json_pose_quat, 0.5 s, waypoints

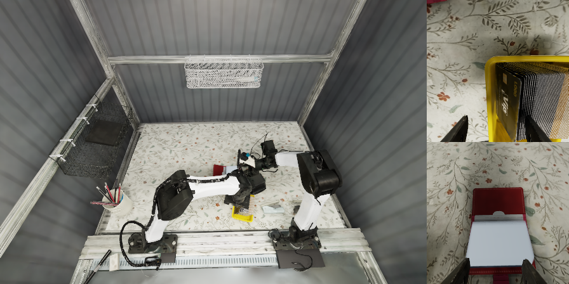R 330 -108 62, 9 81 -59, 99 -12 -2, 52. L 155 -64 65, 11 -2 -99, -25 -97 -1, 60. Camera -148 42 876, 64 -1 -77, -2 -100 -1
{"right": {"position": [0.330, -0.108, 0.062], "rotation": [0.307, -0.670, -0.587, -0.336], "gripper": 0.052}, "left": {"position": [0.155, -0.064, 0.065], "rotation": [0.005, 0.990, -0.127, 0.056], "gripper": 0.060}}

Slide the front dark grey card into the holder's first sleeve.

{"right": {"position": [0.329, -0.108, 0.061], "rotation": [0.307, -0.667, -0.591, -0.334]}, "left": {"position": [0.156, -0.063, 0.064], "rotation": [0.003, 0.991, -0.121, 0.057], "gripper": 0.049}}
